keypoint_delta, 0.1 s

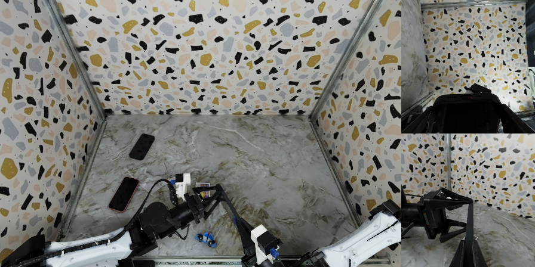R 114 586 197, -49 -1 87, 87 -9 49, 9. L 56 616 291, 87 -10 48, -7 -99 -9, 74. Camera 889, 1 76 65, 100 -1 0

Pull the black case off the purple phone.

R502497501514499509499501499 L500501499501511503499491499
